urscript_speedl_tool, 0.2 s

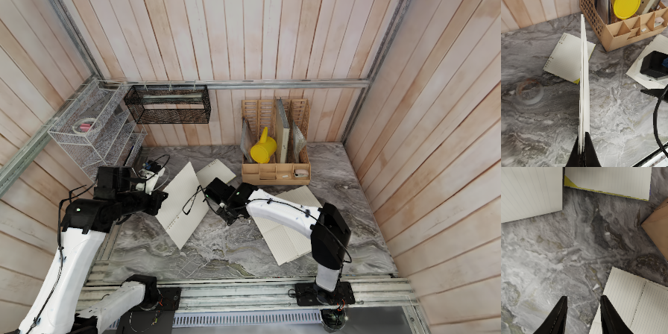R -82 731 399, -17 89 42, 66 -21 72, 34. L -286 596 373, 32 72 61, 91 -7 -40, 2. Camera 879, -1 77 64, 100 1 0

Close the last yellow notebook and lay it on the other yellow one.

speedl(in_tool([0.044, 0.125, -0.012, -0.24, 0.17, 0.35]), a=5) # right
rq_move(152) # right
speedl(in_tool([0.090, 0.055, 0.087, -0.03, -0.02, 0.38]), a=5) # left
rq_move(255) # left
